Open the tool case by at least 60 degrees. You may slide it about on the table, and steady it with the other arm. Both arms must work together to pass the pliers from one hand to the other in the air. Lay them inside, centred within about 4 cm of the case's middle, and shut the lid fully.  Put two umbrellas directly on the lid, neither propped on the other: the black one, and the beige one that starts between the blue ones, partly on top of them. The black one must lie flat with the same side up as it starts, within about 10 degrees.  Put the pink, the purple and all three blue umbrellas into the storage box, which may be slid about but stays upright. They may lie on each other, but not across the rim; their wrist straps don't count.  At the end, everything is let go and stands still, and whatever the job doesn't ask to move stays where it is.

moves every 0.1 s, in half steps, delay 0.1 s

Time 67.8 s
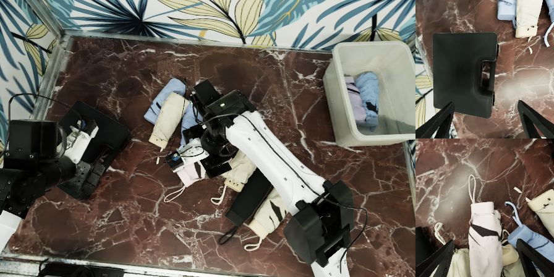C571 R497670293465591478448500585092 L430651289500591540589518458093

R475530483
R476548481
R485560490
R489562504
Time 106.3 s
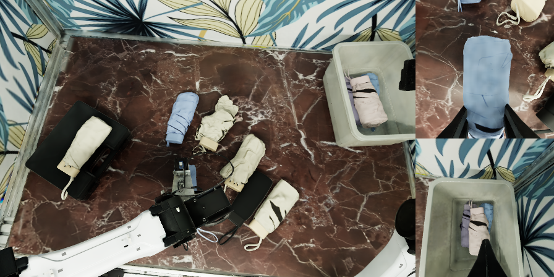C571 R623637342510581558599486503000 L489673270494593535600504507046

R463504475496498509500 L509548509529500501500
R444488464497498514500 L513548515532498498500
R425480454498500517500 L515540519529498496500
R411464454503498517500 L514532520524496496500
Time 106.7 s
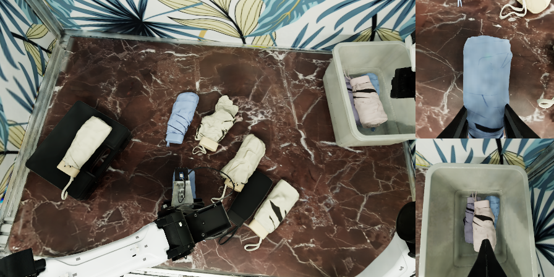C571 R619644338505585552600492504000 L488680269493589545600505506046

R407458459507498512540 L514522518515496496500
R409462462508500511540 L511522514510496498500
R413468464508500506540 L506520510504498500531
R414474467508502502540 L504520506502498501531
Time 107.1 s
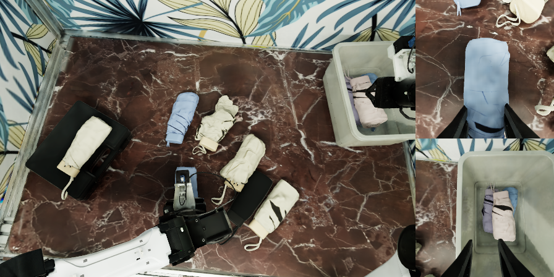C571 R605643330498586550600499506043 L490680271494585552600503507052

R417474466509502500540 L502506501499500502519
R421474466510504498527 L498490495
R434472470509506495512 L497460492
R446472474509506495500 L501430489
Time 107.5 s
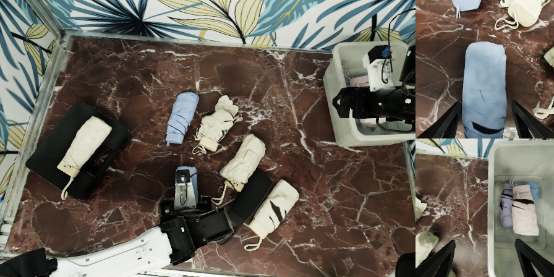C571 R590644325494586550600502508091 L490680271494584553600503508076

R455476478509508495500 L504408491
R450482471507506495500 L502400501496502498500
R441482466507506495500 L490406511494504504500
R457478474507506495500 L485440508493504505500
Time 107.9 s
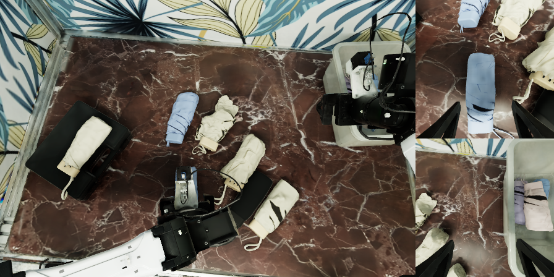C571 R580644321494586551600502509093 L492667271497584554600500507076

R455478473508506497500 L482462527489510508518
R454482471508508497500 L481480544485516508518
R440490459506508496500 L487482567481522506510
R430490457506506496500 L498484577481528502500
